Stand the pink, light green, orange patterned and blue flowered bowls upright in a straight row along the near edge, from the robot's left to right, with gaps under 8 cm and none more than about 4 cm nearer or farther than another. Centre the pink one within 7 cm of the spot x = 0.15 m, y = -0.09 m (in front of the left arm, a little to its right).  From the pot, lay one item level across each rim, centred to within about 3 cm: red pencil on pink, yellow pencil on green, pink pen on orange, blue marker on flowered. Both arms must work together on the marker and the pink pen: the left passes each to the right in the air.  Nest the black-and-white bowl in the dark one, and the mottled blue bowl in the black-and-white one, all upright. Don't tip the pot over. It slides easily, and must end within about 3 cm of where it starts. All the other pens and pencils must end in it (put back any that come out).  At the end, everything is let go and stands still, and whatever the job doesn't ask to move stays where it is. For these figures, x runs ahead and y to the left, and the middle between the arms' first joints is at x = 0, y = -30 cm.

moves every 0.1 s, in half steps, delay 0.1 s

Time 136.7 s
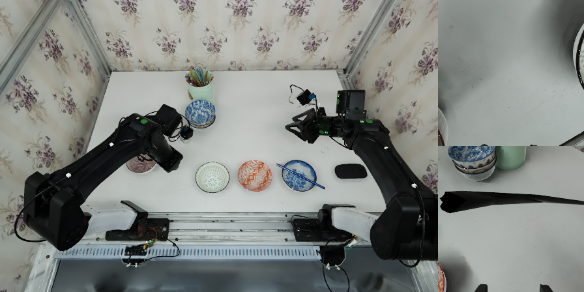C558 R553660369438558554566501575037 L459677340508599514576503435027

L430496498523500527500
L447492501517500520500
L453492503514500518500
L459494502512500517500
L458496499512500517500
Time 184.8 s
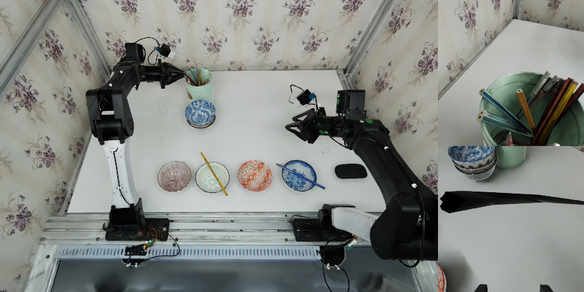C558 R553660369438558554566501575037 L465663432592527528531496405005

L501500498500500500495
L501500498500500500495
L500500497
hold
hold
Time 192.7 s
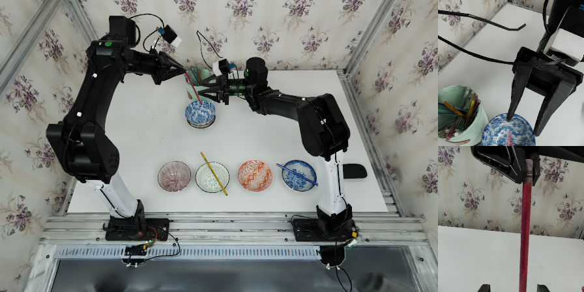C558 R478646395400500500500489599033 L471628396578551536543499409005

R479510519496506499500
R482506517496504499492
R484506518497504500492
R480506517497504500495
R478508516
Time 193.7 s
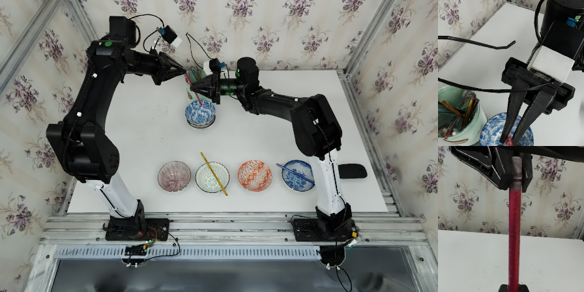C558 R472646397400500503503491600005 L471628396578551536542499409005

R491510508
R491508508
R491508508
R494508505
R496510502
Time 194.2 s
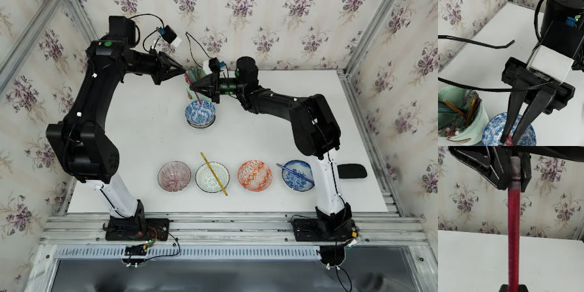C558 R471646398400500502502490600004 L471628396578551537543500410005

R497510500
R497508500
R497508500
R497508500 L504500498
R497508500 L504500498
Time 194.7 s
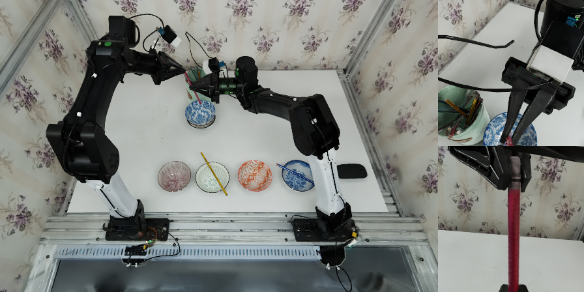C558 R471647398400500502502490599004 L471628396577551537543500410005

R498508499 L504500498
R500508500 L504498498
R500508500 L504498498
R500506500 L502498497
R500506500 L502498497
R500506500 L502498497
R500506500 L502498497
R500506500 L502498497
R500506500 L502498497
R500506500 L502498497
R500506500 L502498497
R500506500 L502498497
R500506500 L502498497
R500506500 L502498497
R500506500 L502498497
R500506500 L502498497
R500504500
R500506500
R500504500 L502498497500502497519
R500504500 L502498497501502498519
L501498498501500498515
R506484505505502504497 L488506506499494504500
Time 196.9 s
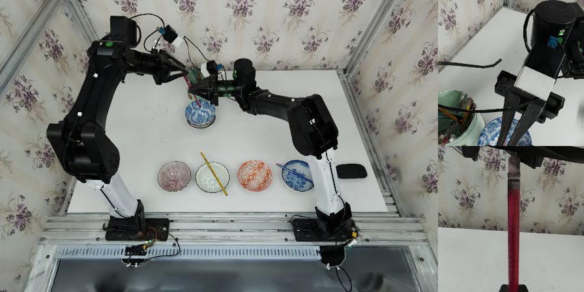C558 R469651397400503501501494600004 L473627395581548534539498408023

R511466508510502507497 L482510511500490507500
R509460504511502508497 L479510512501490508500
R508460503511500508497 L482510511501490508500
R508462503510500507497 L486508509500492507500
R535468496506500505497 L475488504500492507500
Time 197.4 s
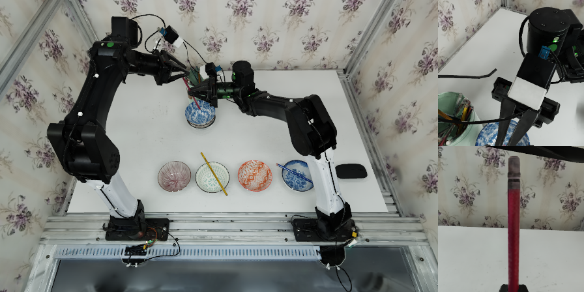C558 R469652397400503502501494600004 L473628395581549534540498408023

R562474491503500502497 L465468497499492504500
R572486466493502490497 L470484510496482509500
R571490445484504478497 L482514524490474513500
R541488445487500480497 L495532521486478512500
R534502438482500477497 L500546530485472514500
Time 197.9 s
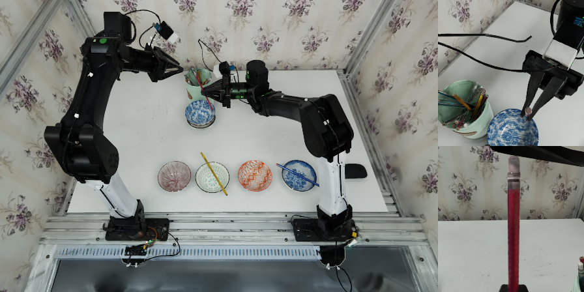C558 R481650395401508506506499600004 L468626397574553541549499413023

R536528435474504468497 L506556539484468515500
R529544444474504471497 L507548535486474512500
R535540439471504469497 L503550542488470513496
R540538433471504466497 L500560550485464514500
R533534442476504472497 L502556544486472512500
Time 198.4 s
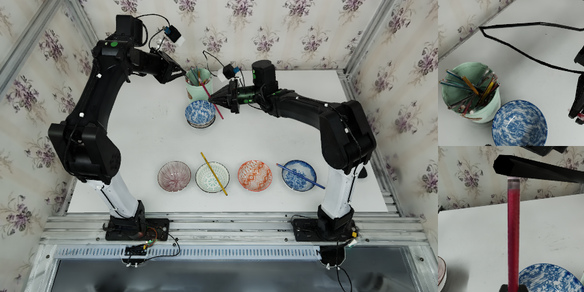C558 R488652386403522508510510599004 L469632401562562547562498422021

R538532436473504470497 L504568548483468512500
R542538429471504466497 L501574553481464516500
R534538438474502471497 L502560544486470512500
R540536430471502469497 L503566547485468514500
R544538423468504466497 L501564553486464515500
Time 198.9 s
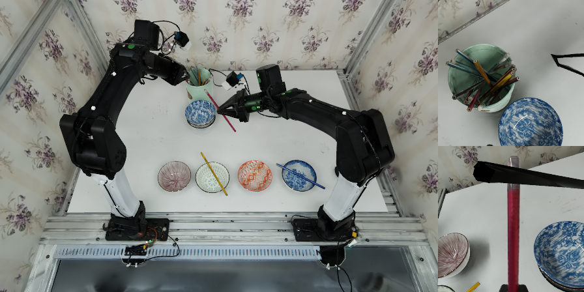C558 R495656377408539508518522596004 L470642406548572551575497434020

R536536432474502471497 L501550546489472512500
R542534424471502469497 L503554550488468513494
R545536419468502466497 L501552553488464516494
R538534431471500471497 L503538542493472512500
R544534423471500469497 L501530526493480510500
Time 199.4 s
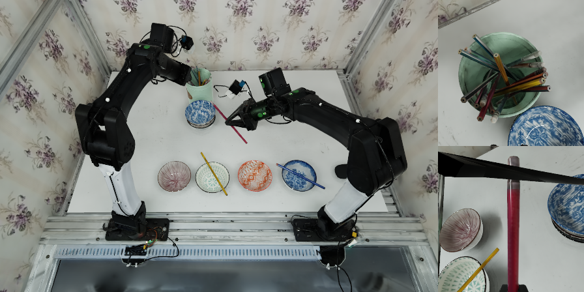C558 R502660368416555505527533590004 L471652413532579552586499449014

R549538417466502465497 L496520512495488506500
R557540403463504460497 L497512510498492503500
R562538396458504459497 L500510510
R548532419467502468497 L503510510
R551534418465504467497 L504510508
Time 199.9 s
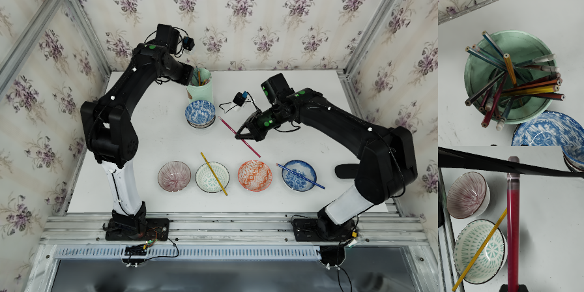C558 R511665356428570498538541583004 L471654415526581553589501454014

R554536413462506464497 L504508505
R544528423467504471497 L503504502
R546524422467504471497
R543524425469504472497
R544526423469504472497
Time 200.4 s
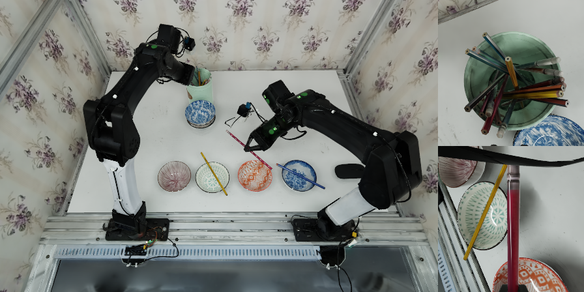C558 R518669347440580490549546574004 L471655416526581553589501455014

R535518436474502478497
R528522449479500485497
R522526457482500487497
R519528457483498490497
R516524462484498491497
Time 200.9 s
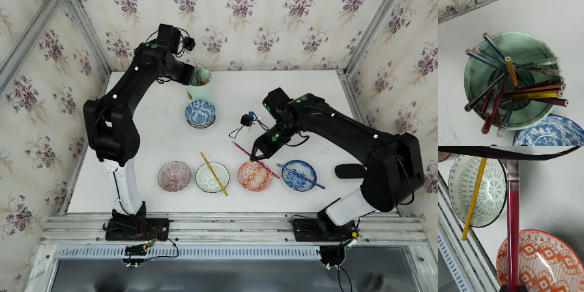C558 R523674341448584484556547568004 L471655416526581552589501455014

R513518465488498493497
R511518468488498493497
R511518468489498494497
R509516472489498494497
R509514472491498496497
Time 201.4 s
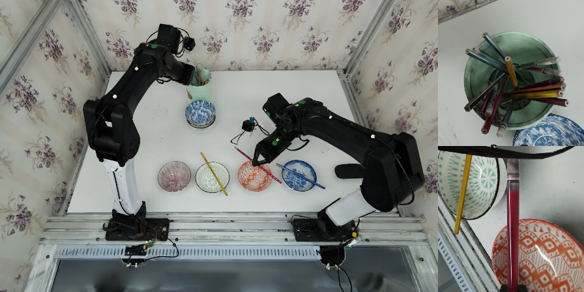C558 R525678338451585481558548566004 L471655416526581552589501455014

R506508475492496497497
R505504476492496497497
R504500478494496498497
R502500477494496498497
R502500477494496498497
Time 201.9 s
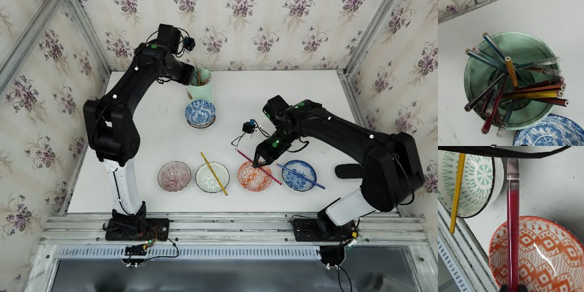C558 R525679338452585480558548565004 L471655416526581552589501455014

R504500478494496498497
R504498485494498498497
R504498488
R503500492
R501498496
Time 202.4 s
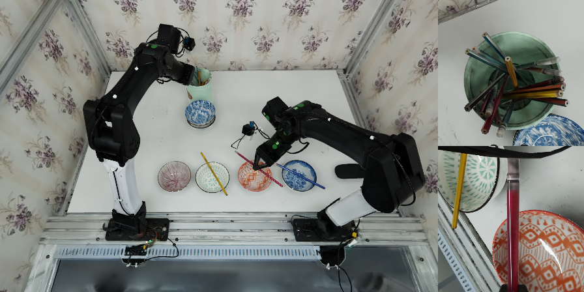C558 R525679335453586478558549565004 L471655416526581552589501455014

hold
hold
hold
hold
R497518500
R497534500500498500497
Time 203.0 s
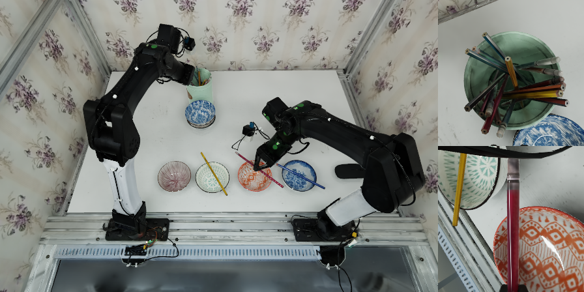C558 R526679335453585477558549565004 L471655416526581552589501455014

R497538500
R496538505
R494538508
R494538508
R494534508
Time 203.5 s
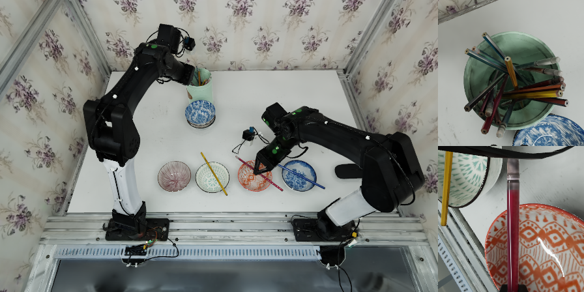C558 R526684333454585476558549565004 L471655416526581552589501455014

R496530509
R497528508
R498530506
R498528506
R497526508
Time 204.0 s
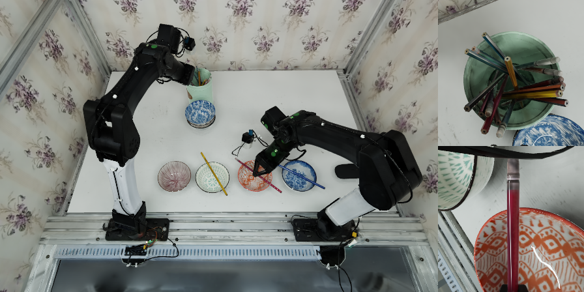C558 R526688334453585477558549565004 L471655416526581552589501455014

R497522508
R498518506
R498514503500498500520
R499514504498498499520
R499514504498500499515
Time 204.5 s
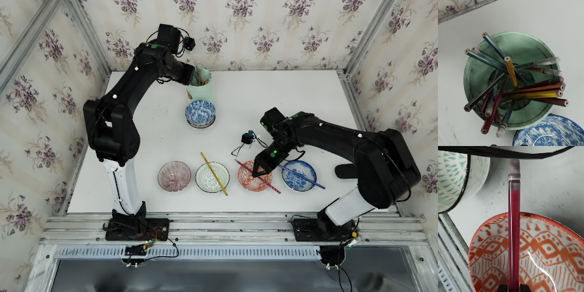C558 R526690334453585477557549565015 L471655416526581552589501455014

R500514503
R498508503
R500506503
hold
hold
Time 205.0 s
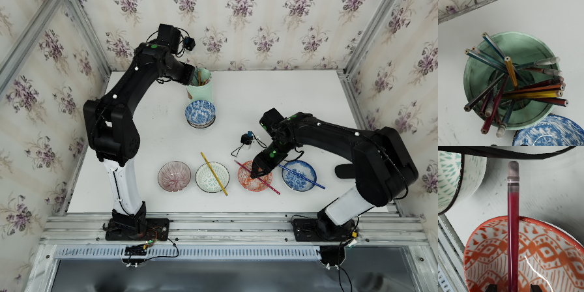C558 R525691334454585476557549565023 L471655416526581552589501455014

hold
hold
R512480504 L491498496510506493500
R523460509 L483496492522510484500
R526432515 L476490489531514481500
R523406519506498502500 L468460499542516477500
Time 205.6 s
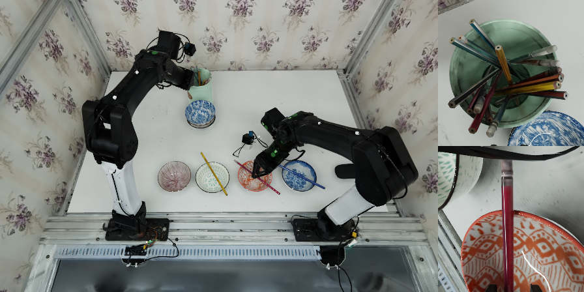C558 R527690335454585476558550564023 L471660413530581551588498452014

R517412510508496503500 L476438515547512477500
R528422516518500506500 L482436514549516477500
R542434524528504506500 L484444508551518475500
R547442540538508509505 L477452501552520474500
R547448550546508509505 L472450501555520473500
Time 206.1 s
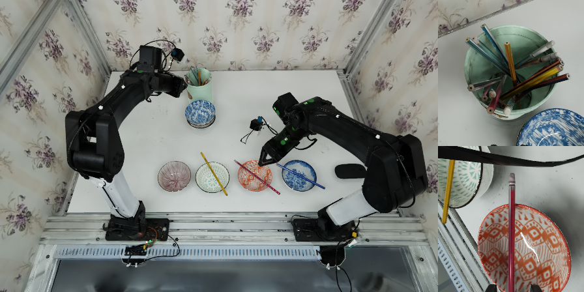C558 R532677341450585484558546567024 L466659411544565562584495445014

R546458552548506509505 L475440504557520473500
R547468555550506507500 L477436501560522472500
R544470558551506508500 L480434497560522472500
R542466564556508509500 L479434495560522472500
R543462567557508510500 L495446506553520479500
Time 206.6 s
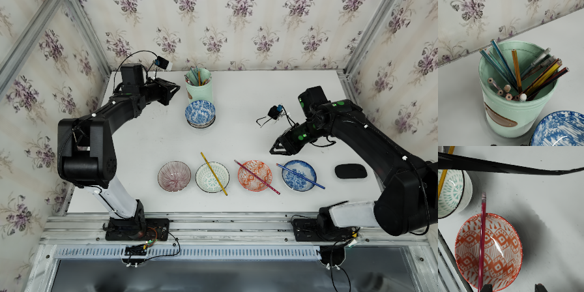C558 R541671350444582510560532573030 L459660411559541570578495437014

R540456567557506510500 L511460518545516483500
R525462551544502508500 L517472518531510488500
R518462546541502508506 L512492511518506493500
R516464542538502509506 L505494504511502496500
R519464541538502509500 L505494504508502496500
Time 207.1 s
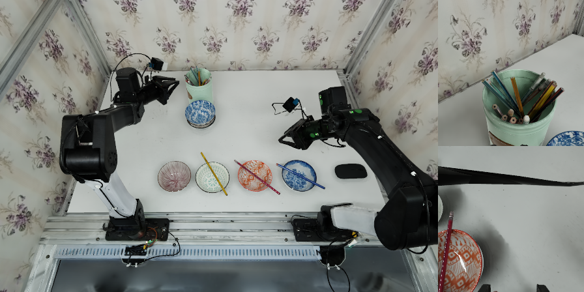C558 R548667359442574533564517575034 L460656414566522572573502432014

R514464535532502507500 L504498501
R510466530530500507500 L503502500
R508468526528500506500
R511470526525502506500
R511468526526502505500
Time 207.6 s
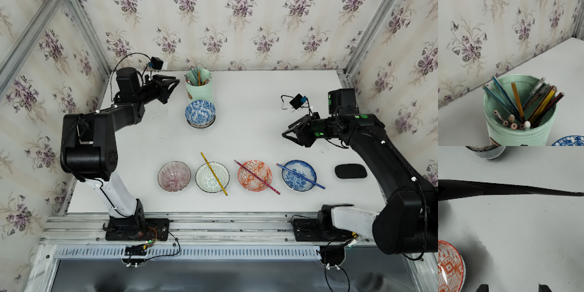C558 R551665364440567543565510575035 L460655415567520572573503432014

R509468524526502505500
R511468523526502505500 L500504497
R511468523524502505500 L500506497
R506470519520500503500 L501506498
R502474514516500502500
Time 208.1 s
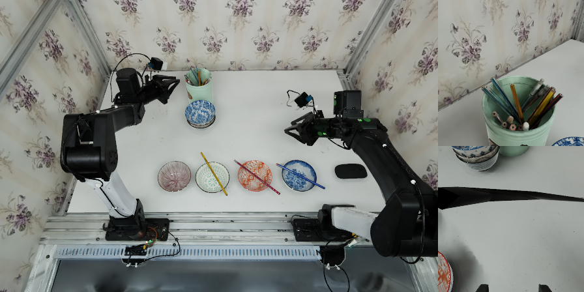C558 R553663368439562550566505575035 L460655414567519572573503431014

R500478510514500501500
R501480508512500501500
R501480506512500501500
R501480506512500501500
R501482506510500500500
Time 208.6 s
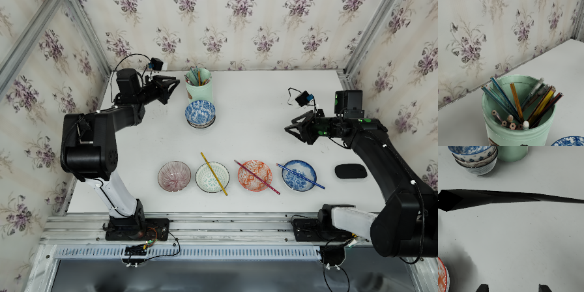C558 R553662368439560551566503575035 L460655414567519572573503431014

R502488504
R502496504
hold
hold
hold
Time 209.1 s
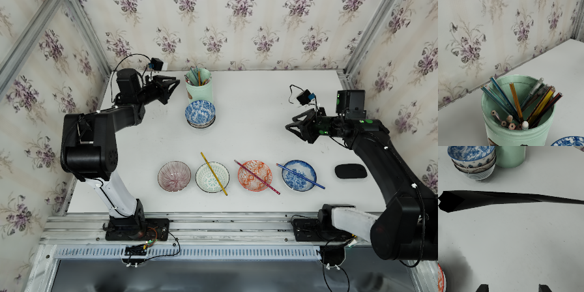C558 R553660369439558554566500575035 L460655414567519572573503431014

hold
L502508504
L506516509
L508524513
L508526516
L506522515
L505518516
L505510516
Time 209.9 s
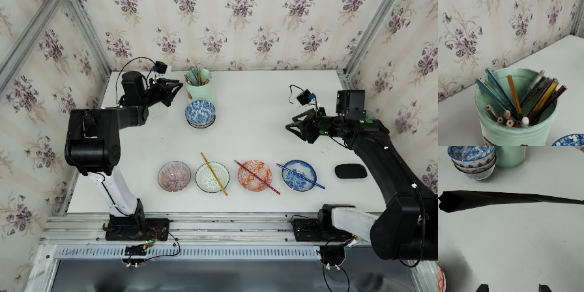C558 R553660369439558554566500575035 L463661416568520571572502430014

L505506516
L507500518
L506494519504496501500
L506490522504496501500
L505484524506496502500
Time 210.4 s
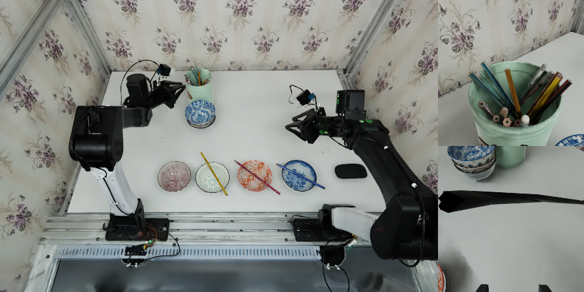C558 R553660369439558553566500575035 L465665417568521570572501430014

L505480526507496500500
L507478528507496500500
L508482526507496500500
L508482526507498500500
L503480522506498499500
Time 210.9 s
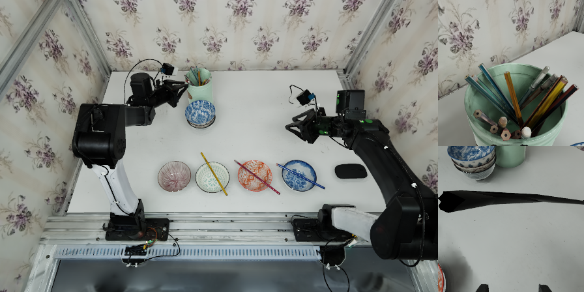C558 R553660369439558553566500575035 L467666419568521571572502431014

L500478520506496499500
L498478516506496499500
L498478513506498499500
L498478513507498500500
L498478513507498500500
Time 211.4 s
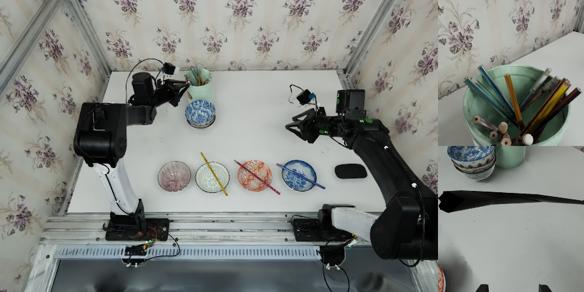C558 R553660369439558554566500575035 L467666420567521571572501431014

L496480512506498499500
L497488508
L499496504
hold
hold
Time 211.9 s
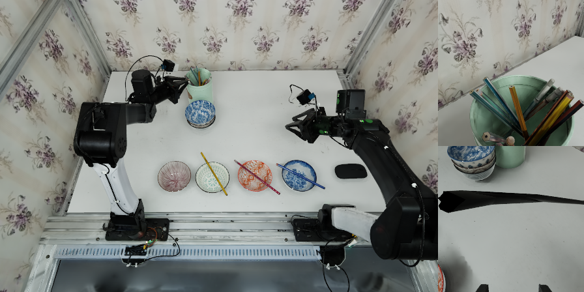C558 R553660369439558554566500575035 L467663422567519572573503431014

hold
hold
hold
L500500500500500500486
L497500500500500500486
L500500500500500500495
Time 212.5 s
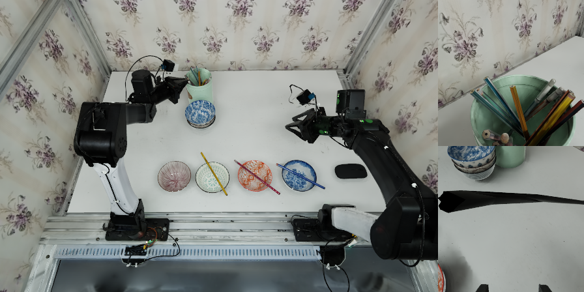C558 R553660369439558554566500575035 L467663422567519572573503431005

L500500500500500500495
L500500500500500500495
hold
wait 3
L498480499495498504495
L497458498490496507495
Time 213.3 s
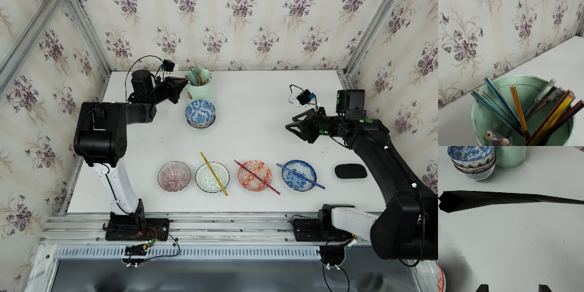C558 R553660369439558554566500575035 L467663422567519572573503432005

L495438494486496509496
L494424485486494512496
L491414478484490508495
L486420475482482504496
L478424469478474496495
